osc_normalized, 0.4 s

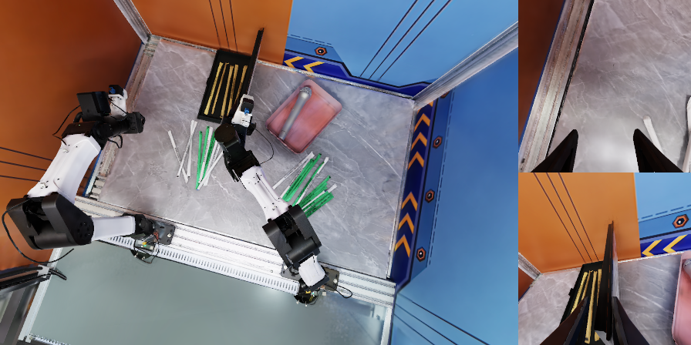R 482 67 187, 97 15 -21, 9 -95 -30, 26. L 363 433 114, 48 13 -87, 26 -97 0, 59. Camera 164 -76 900, 16 4 -99, 25 -97 0

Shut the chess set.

[-0.018, 0.316, -0.103, -0.628, -0.207, 0.083, 0.45, 0.000, 0.000, 0.000, 0.000, 0.000, 0.000, -0.28]
